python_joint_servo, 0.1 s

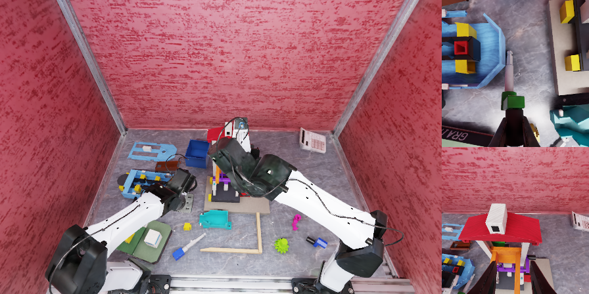R joints 60 98 111 -56 50 36, 316 -7 381, 90 2 -43, 2 -100 0, 36. L joints -30 76 48 -40 -10 -21, 268 187 101, 41 -2 -91, -11 -99 -3, 17. Camera -122 37 898, 65 1 -76, 2 -100 1
right.servo_j([1.055, 1.708, 1.933, -0.981, 0.881, 0.635])
right.gripper.move(0.036)
left.servo_j([-0.522, 1.333, 0.839, -0.696, -0.177, -0.364])
left.gripper.move(0.017)

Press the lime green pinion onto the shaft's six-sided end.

right.servo_j([1.049, 1.649, 1.796, -0.998, 0.807, 0.671])
right.gripper.move(0.037)
left.servo_j([-0.543, 1.287, 0.891, -0.735, -0.197, -0.336])
left.gripper.move(0.000)
